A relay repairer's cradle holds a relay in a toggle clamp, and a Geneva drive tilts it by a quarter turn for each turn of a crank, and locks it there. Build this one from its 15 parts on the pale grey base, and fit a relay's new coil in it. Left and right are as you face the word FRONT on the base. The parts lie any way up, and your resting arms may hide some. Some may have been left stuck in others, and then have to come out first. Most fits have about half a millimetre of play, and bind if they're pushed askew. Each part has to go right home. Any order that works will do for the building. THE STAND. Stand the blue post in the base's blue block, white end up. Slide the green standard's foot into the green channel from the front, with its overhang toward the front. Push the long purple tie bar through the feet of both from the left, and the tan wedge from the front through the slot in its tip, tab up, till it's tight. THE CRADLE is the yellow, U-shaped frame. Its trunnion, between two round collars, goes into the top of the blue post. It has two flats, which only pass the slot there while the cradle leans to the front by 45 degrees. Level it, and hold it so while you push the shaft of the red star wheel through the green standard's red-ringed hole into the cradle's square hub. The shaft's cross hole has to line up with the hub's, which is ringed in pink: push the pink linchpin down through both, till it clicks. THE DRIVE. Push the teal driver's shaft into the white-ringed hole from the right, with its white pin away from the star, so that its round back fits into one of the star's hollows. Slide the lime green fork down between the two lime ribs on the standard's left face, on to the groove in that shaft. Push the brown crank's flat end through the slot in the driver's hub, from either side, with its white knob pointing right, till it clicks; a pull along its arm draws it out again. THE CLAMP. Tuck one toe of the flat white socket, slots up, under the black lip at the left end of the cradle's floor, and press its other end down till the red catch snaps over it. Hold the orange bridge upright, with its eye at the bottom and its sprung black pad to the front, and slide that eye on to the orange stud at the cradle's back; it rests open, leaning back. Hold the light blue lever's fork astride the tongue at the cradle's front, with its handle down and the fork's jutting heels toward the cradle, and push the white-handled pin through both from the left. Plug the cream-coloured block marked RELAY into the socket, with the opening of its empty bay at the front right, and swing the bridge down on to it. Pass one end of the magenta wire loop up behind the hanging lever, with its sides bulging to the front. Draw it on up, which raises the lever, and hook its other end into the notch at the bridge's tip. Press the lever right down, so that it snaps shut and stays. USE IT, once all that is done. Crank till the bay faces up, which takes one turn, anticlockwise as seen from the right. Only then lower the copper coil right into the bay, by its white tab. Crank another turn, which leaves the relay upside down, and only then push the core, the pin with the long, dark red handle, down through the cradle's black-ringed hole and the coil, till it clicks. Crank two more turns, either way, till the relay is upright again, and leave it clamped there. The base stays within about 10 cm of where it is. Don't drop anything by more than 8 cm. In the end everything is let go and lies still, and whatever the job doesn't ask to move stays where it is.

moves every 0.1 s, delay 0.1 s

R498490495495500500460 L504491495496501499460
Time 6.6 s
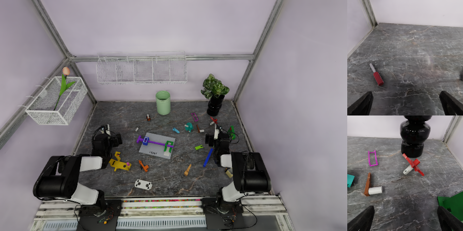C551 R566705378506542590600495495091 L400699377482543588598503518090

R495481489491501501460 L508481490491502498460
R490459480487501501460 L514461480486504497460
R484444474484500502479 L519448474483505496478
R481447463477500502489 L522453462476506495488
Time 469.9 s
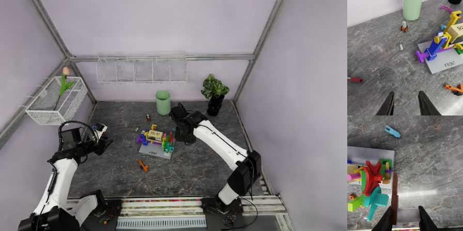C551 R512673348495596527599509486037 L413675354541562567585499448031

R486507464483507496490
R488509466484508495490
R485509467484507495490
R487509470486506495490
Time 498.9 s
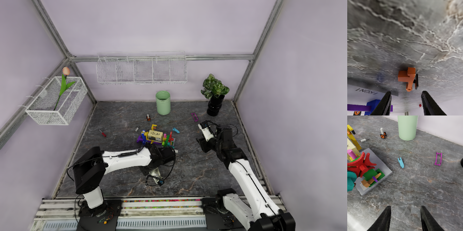C551 R536676354457560567584501554044 L464711325468592522424489436040

L496501500499504509500
L494499500499503508500
L493498500499502507500
L493498500500502507500
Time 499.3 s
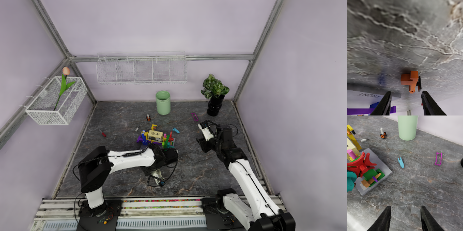C551 R536676354457560567584501554044 L465712325466591522423487438040

L492499499500502507500
L492499499499502507500
L494499499499502505500
L496499500500501503500
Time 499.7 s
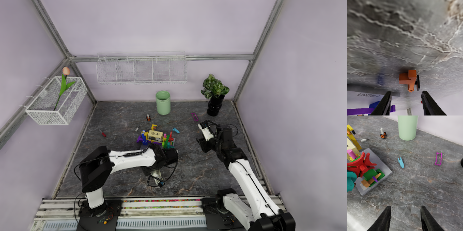C551 R536676354457560567584501554044 L464712325463590522423484438040

L498499500
hold
hold
hold
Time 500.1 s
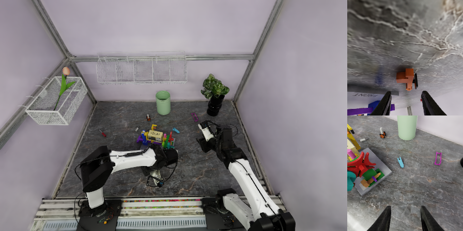C551 R536677354457560567585501553044 L463712325461589523423482439040

hold
L499507504501500497500
L497512507503499494500
L497513507503499494500
L496512508504499494500
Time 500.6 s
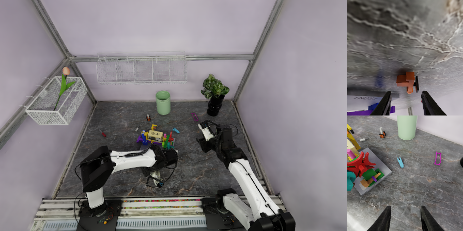C551 R536677354457560567585501553044 L463714325461589523423482439040

L500507510504499493500
L499507509504499493500
L499506508503499494500
L499505507503499495500
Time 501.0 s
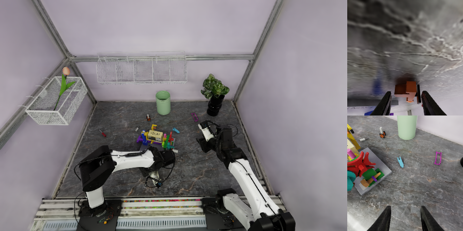C551 R536677354457561567585501553044 L461718326463590524422484439040

L500503507503499495500
L499504506502499496500
L497505505502499497500
L497504504
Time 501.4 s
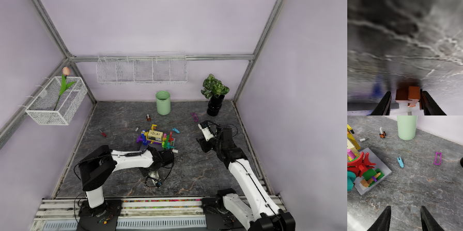C551 R536677354457560567585501553044 L461720327465590525422486439040

L498502503
L499501503
L499500502
L499500502
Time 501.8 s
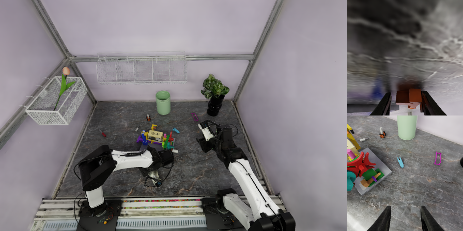C551 R536677354457560567585501553044 L461720328465590525422487439040

L498500502
L498500502
hold
hold
hold
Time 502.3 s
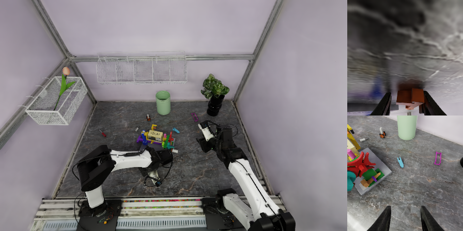C551 R536677354457560567585501553044 L460720328466590526423489438040

hold
hold
L501500499499500500460
L501500499499500500460
L501500499499500500472
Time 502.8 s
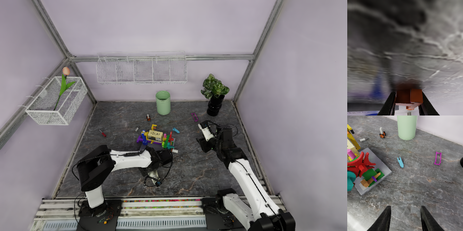C551 R536677354457560567585501553044 L460720328466590526423489438028

L501500499499500500472
L501500499499500500472
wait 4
L501490497
L501479494500500502490
L503474495
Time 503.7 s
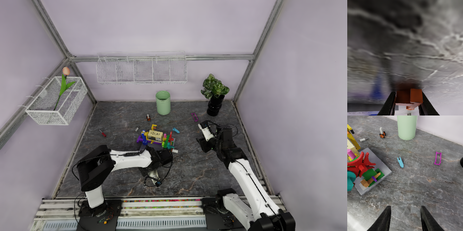C551 R536677354457560567585501553044 L460720328466591525423488438028

L504472495501500500490
L501480496
L498488496
L498494497
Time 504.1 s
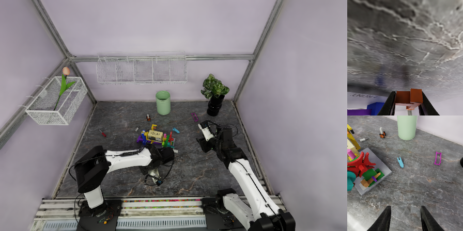C551 R536677354457560567585501553044 L462713327466591525422488438028

L499496498
L500496499
L501496499
L501496499
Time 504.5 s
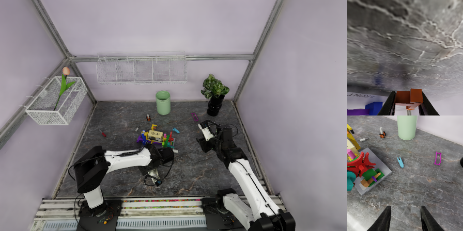C551 R536677354457560567585501553044 L461713327465591524423487438028

L501497500
L501498501
hold
hold
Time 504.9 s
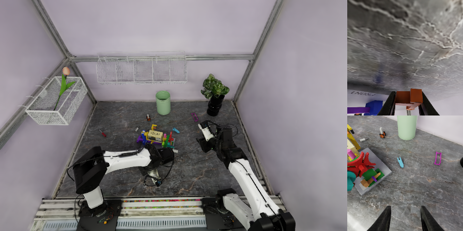C551 R536677354457560567585501553044 L461712326466591524423488438028

hold
L500486499496498496490
L499472497492496492490
L502456499489494485490
L503449502486492480490
